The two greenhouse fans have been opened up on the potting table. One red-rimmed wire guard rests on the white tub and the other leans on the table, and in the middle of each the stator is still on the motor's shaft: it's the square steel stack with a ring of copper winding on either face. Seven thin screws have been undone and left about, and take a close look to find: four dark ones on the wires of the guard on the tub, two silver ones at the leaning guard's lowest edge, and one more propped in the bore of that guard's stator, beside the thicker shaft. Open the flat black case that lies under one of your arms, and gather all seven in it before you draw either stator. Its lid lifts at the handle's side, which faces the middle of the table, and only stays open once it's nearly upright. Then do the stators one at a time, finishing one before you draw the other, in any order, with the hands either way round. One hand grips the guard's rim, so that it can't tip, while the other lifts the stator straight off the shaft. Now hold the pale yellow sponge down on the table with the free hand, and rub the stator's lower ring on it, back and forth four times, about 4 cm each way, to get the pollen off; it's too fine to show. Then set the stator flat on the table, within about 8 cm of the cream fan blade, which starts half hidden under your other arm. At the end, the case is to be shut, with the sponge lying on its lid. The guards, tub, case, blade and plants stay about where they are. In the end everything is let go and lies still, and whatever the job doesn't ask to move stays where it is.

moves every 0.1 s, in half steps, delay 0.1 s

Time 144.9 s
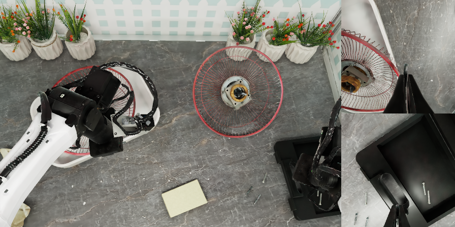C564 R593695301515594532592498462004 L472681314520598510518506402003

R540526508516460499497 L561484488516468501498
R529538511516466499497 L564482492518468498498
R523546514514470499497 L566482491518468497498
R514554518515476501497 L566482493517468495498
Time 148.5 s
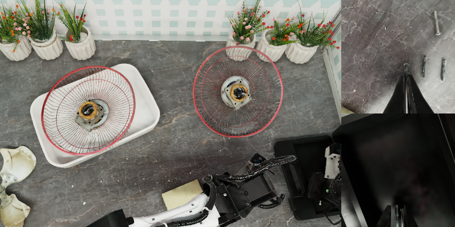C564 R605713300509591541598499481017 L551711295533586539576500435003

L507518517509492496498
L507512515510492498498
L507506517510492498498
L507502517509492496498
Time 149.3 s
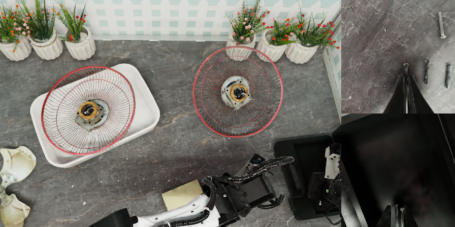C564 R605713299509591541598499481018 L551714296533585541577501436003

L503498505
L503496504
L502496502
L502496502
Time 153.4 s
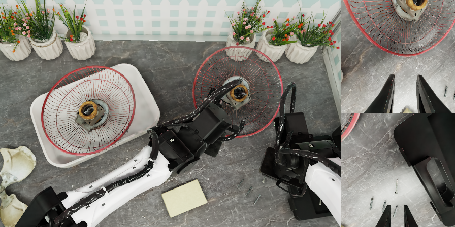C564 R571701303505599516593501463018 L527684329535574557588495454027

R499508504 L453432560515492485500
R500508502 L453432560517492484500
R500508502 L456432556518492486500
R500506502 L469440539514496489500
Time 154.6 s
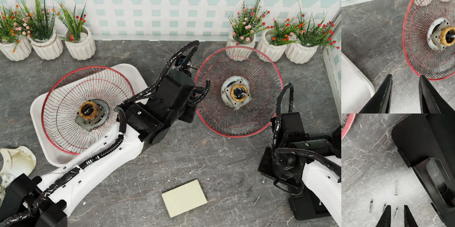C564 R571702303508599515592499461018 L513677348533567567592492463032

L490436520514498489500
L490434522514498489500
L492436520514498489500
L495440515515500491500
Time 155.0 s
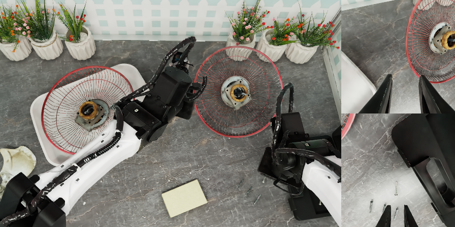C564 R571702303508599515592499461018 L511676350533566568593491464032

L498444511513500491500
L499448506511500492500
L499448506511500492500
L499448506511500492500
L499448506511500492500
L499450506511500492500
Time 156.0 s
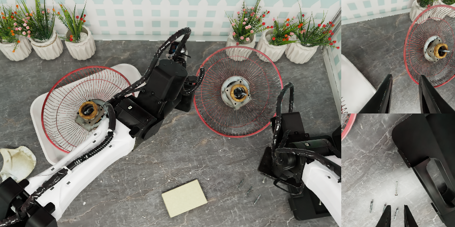C564 R571702304508598516592499461018 L511667352536559572592489463032

L500516498
L500516498
L500514498
L498514498
L500514498
L500514498
L500514498
L498514498
R500514502500502502500 L500512498
R500526502500506502500 L500512498
R500548502500510502500 L500512500
R502566498498512500500 L500510500
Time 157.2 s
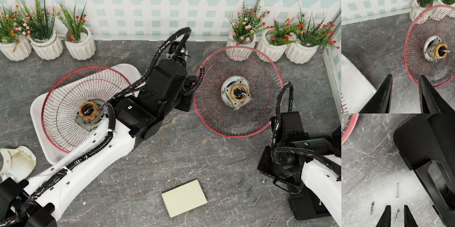C564 R571703305507598516592500460018 L511667351536560572592489463032

R503570493498510500500 L500510500
R502564498500506500500 L500510500
R502548502 L500508500
R501538504 L500508500
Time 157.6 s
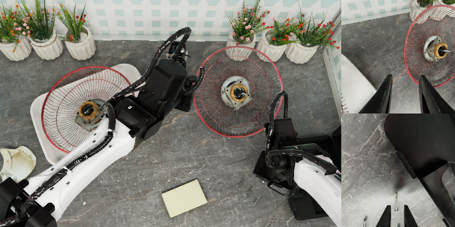C564 R571713304508599514590499457018 L511667351536560572592489463032

R502526500 L500508500
R503516495 L500506500
R502512491
R502510489
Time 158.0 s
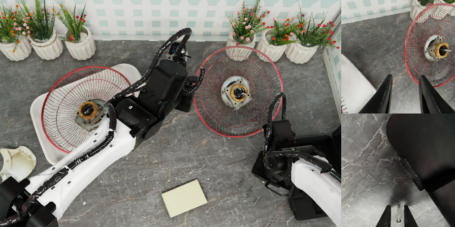C564 R571715305508598516590500457018 L511668351535560572592490463032

R504510487
R504510487
R504508489
R503504493
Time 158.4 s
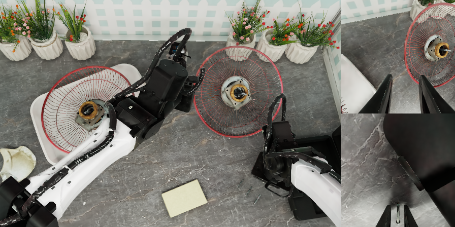C564 R571716305508598516590500457018 L511668351535560572592490463032

R502502498
hold
R502502498500502500483
R502502498500502500483
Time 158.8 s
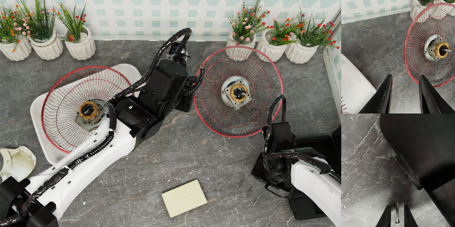C564 R571716304508599515590500456012 L511668351535560572592490463032

R502502498500500500495
R503502495
R503502495
R503502495
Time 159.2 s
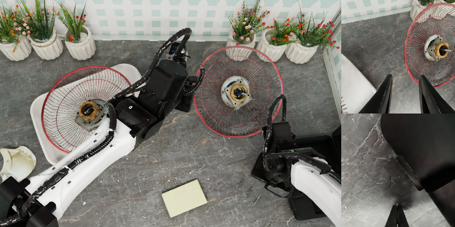C564 R571716305508598516590500456002 L511668351535560572592490463032

R503488495
R501476496
R501452496
R502428498
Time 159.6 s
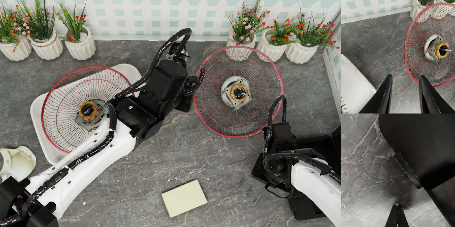C564 R571716303508599514590499456002 L511668351535560572592490463032

R500418510
R499420515
R499448506
R500466502
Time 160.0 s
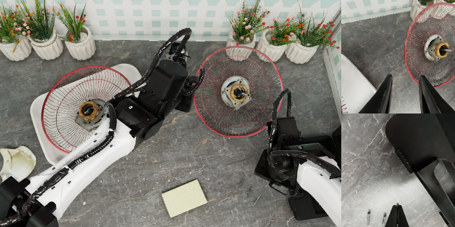C564 R571708304508599515590500456002 L511668351535560572592490463032

R501476504
R500476510
R499474515
R499474516506500501499
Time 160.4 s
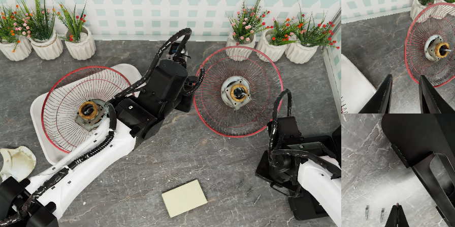C564 R572707302508599512590498456002 L511668351535560572592490463032

R499476516506500501499
R500484512
R501494504
hold
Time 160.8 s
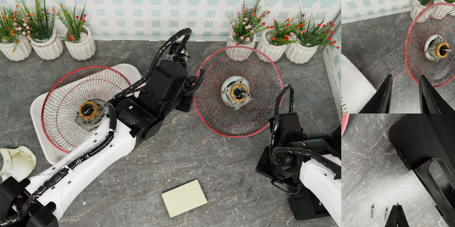C564 R571704304508599515590500456002 L511668351535560572592490463032

hold
hold
hold
R502486502
R504474501502498500499
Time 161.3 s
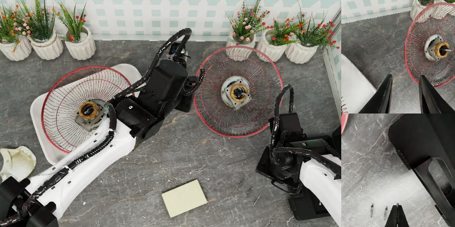C564 R571704304508599515590500456002 L511668351535560572592490463032

R523462502507490496499
R543456500511484496499
R563464498515478493499
R571476498515472493499
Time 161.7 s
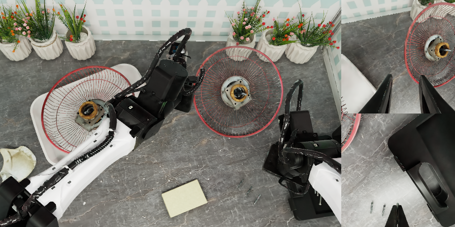C564 R575698305508598521591501459002 L511668351535560572592490463032

R571492498515466493499
R567504499515462493499
R562512504517460495499
R559514509519458494499
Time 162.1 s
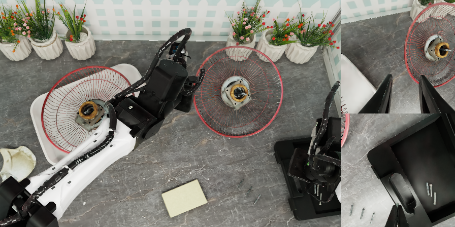C564 R589694304510595529595499469002 L511668351535560572592490463032

R551526512520462496499
R544536514520464498499
R529550513516470499499
R523556514514476499499
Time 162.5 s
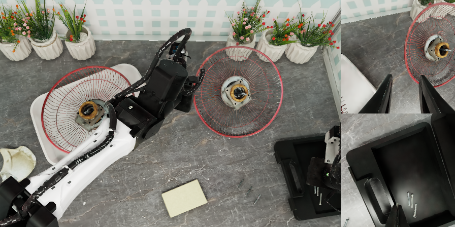C564 R600698302509593536598498481002 L511668351535560572592490463032

R515564513513482502499
R513570512509488502499
R510564510509492504499
R507556513509492504499
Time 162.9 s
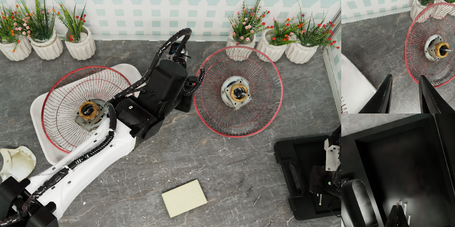C564 R603707301508592538599497487002 L511668351535560572592490463032

R503536514509494504499
R496522513509494502499
R494512511507496505517
R491514506505496505517
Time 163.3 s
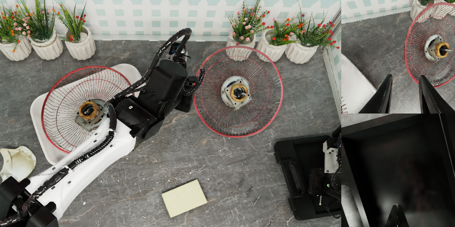C564 R605711303508591540599497489004 L511668351535560572592490463032

R490514502503498505513
R490516502501498506500
R492514500501498506500
R494510501
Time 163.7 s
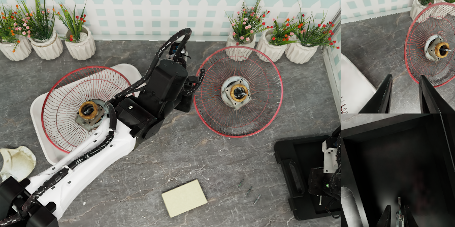C564 R605712303507591541599498489018 L511668351535560572592490463032

R492490502
R489472504
R483448507
R480424512
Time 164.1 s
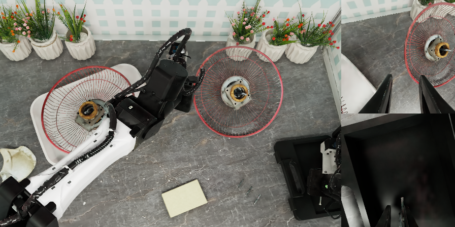C564 R604712303505591541599500490018 L511668351535560572592490463032

R472410512500504500500
R464414501496510501500
R451434481488518502500
R443448468484526503500
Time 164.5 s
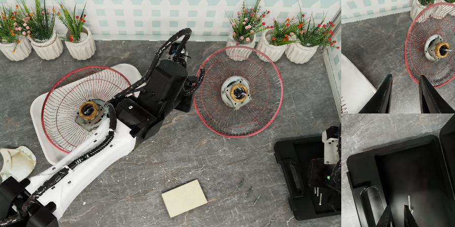C564 R599700306504590544600500491018 L511668351535560572592490463032

R439466459481534506500
R438476455481540506500
R442486452480546504500
R444490452482548503500
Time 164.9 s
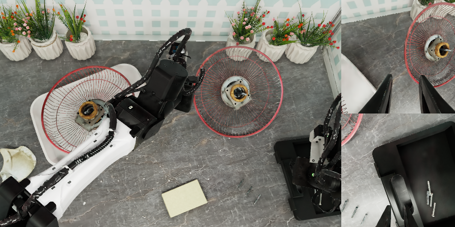C564 R587696302504593536598503482018 L511668351535560572592490463032

R446490454482550502500
R448490455484552501500
R449490457486552501500
R453492458485550499500
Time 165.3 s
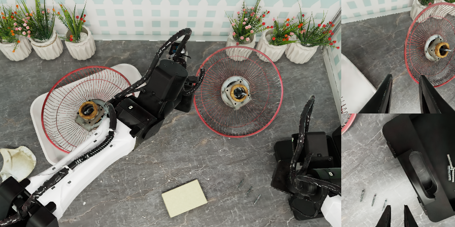C564 R575697296505596526594504465018 L511668351535560572592490463032

R471492467487542498500
R480496471489536496500
R487500476491532496500
R484502479493526493500
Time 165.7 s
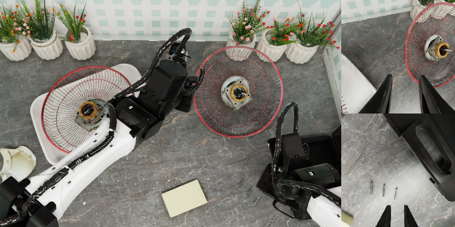C564 R567698292506598519586504450018 L511668351535560572592490463032

R488500482495522493500
R493498485495520493500
R500500488496516493500
R504504491496512493500
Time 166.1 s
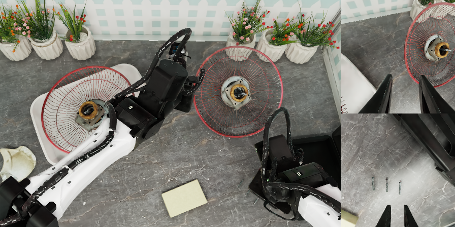C564 R564700290507599515582503443018 L511668351535560572592490463032

R505506493498508492500
R507510493498506492500
R507510493498504492500
R508506490498504490500
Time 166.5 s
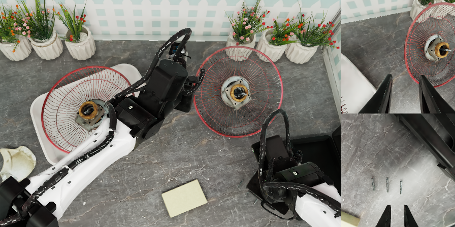C564 R563701289507599514580503440018 L511668351535560572592490463032

R509502492498502490500
R509500492498502490500
R511500494498502490500
R511500494498502490500
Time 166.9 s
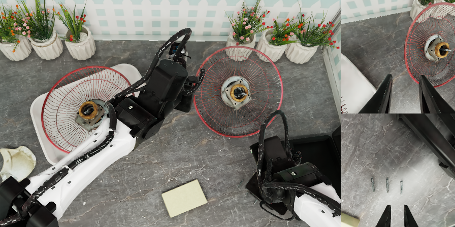C564 R563702289507599514579503439018 L511668351535560572592490463032

R511498494498502492500
R509498492499502494500
R507498493
R503500495
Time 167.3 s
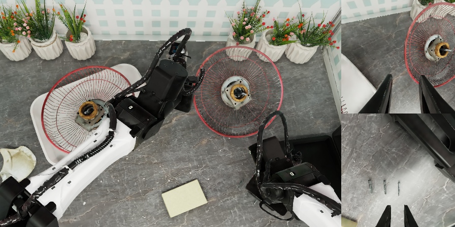C564 R564702289510598514579500439018 L511668351535560572592490463032

hold
hold
hold
R500512500
R501526504
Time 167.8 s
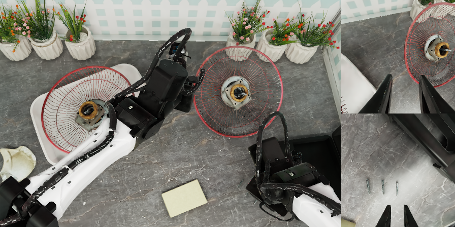C564 R564702288511598513579499438018 L511668351535560572592490463032

R500544508
R499558515
R498560519
R496554521505498503500
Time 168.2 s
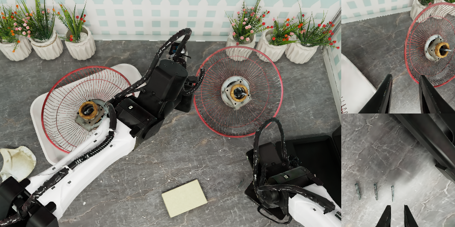C564 R565709286513599510579496438018 L511668351535560572592490463032

R495540525507498505500
R494530524509498504500
R494518520507498505500
R495510517505498503500
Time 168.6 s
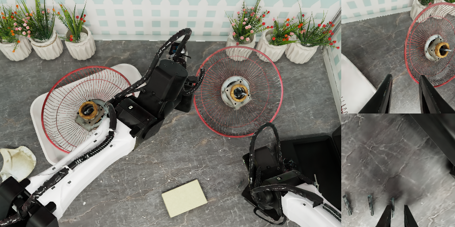C564 R565716287512599511579497439018 L511668351535560572592490463032

R497504515
R496504513
R498502513
R498502511
R496502511
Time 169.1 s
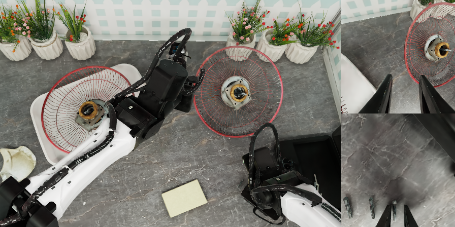C564 R564716288512599512579498439018 L511668351535560572592490463032

R498502511
R498502509
R499502504
R498502500500502502483
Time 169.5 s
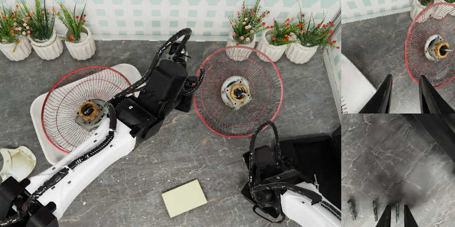C564 R564716289512598513580499439018 L511668351535560572592490463032

R498502498500502502483
R500502492498502500494
R502502489
R502502489
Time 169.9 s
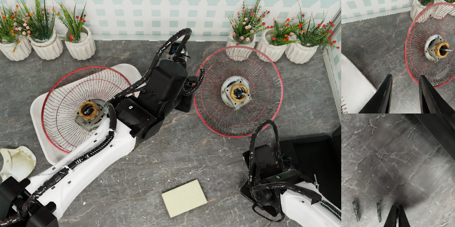C564 R564716290511598515580500439004 L511668351535560572592490463032

R502502489
R502490489
R502476489
R500452492
R500430498
R496420509
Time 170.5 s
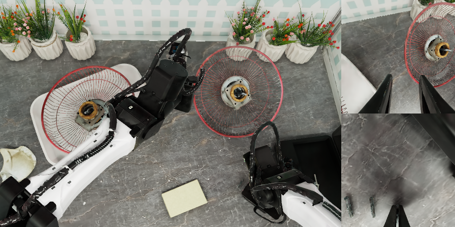C564 R565714288512599511579497439004 L511668351535560572592490463032

R496426509
R500452502
R500470500
R498480502
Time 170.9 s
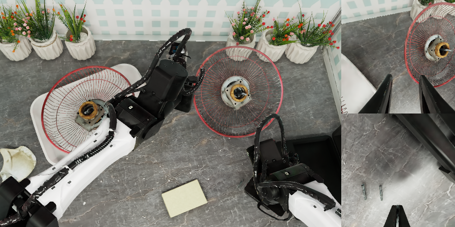C564 R564707288511599511579498439004 L511668351535560572592490463032

R498480509
R496480513506500501497
R496478513509500502497
R496480513509500502497
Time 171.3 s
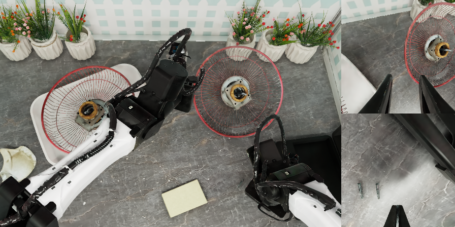C564 R564706288512599510579497439004 L511668351535560572592490463032

R498486511506500501497
R499494506
hold
hold
